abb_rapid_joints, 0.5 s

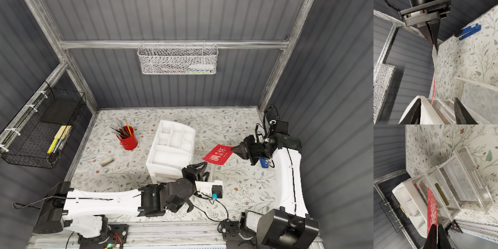R joints -19 70 71 -73 -48 39, 259 -257 252, 41 66 -63, -57 -35 -74, 1. L joints -82 87 63 7 -39 53, 167 -127 271, 72 -65 -25, -46 -18 -87, 43. Camera -118 -56 886, 63 -1 -77, -2 -100 -1
T_ROB_R: MoveAbsJ [-19.1,70.5,70.8,-73.2,-48.3,38.7], vmax, fine, tool0;
T_ROB_R: g_MoveTo 1.2;
T_ROB_L: MoveAbsJ [-82.4,87.2,62.8,6.7,-39.1,52.7], vmax, fine, tool0;
T_ROB_L: g_MoveTo 43.4;

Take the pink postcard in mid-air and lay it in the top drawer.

T_ROB_R: g_MoveTo 0.0;
T_ROB_L: MoveAbsJ [-77.8,98.0,74.8,2.8,-35.1,53.3], vmax, fine, tool0;
T_ROB_L: g_MoveTo 0.0;
